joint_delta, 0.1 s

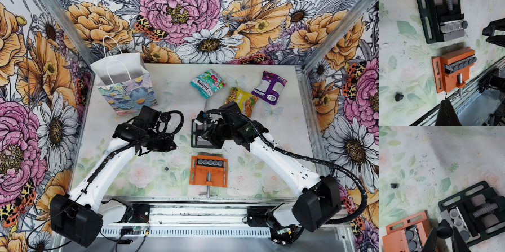R joints 34 99 76 -37 -25 -22, 308 -13 145, 14 60 -79, 90 -42 -16, 18. L joints -20 84 66 -56 33 -18, 251 111 160, 3 -59 -81, -15 -80 58, 0. Camera 58 51 912, 35 0 -94, 4 -100 1

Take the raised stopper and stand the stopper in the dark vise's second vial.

R521594623341612513496 L469520526453350519500
